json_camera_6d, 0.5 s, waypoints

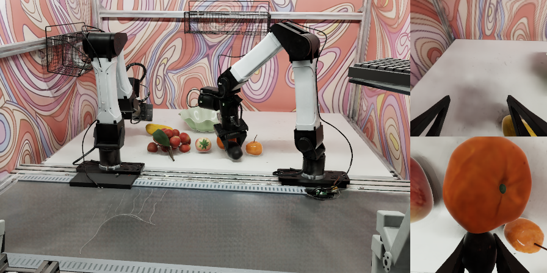R 92 39 1324, 10 83 55, 96 -23 17, 41. L -275 -86 1545, -7 10 99, 100 2 7, 95. Camera 503, 0 -94 -33
{"right": {"position": [0.092, 0.039, 1.324], "rotation": [-0.266, -0.510, 0.818, 0.959, -0.230, 0.168], "gripper": 0.041}, "left": {"position": [-0.275, -0.086, 1.545], "rotation": [0.014, -0.995, 0.101, 0.997, 0.021, 0.069], "gripper": 0.095}}

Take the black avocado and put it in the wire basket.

{"right": {"position": [0.096, -0.014, 1.305], "rotation": [-0.173, -0.542, 0.822, 0.984, -0.123, 0.126], "gripper": 0.000}, "left": {"position": [-0.244, -0.138, 1.483], "rotation": [-0.066, -0.997, -0.033, 0.996, -0.064, -0.060], "gripper": 0.086}}
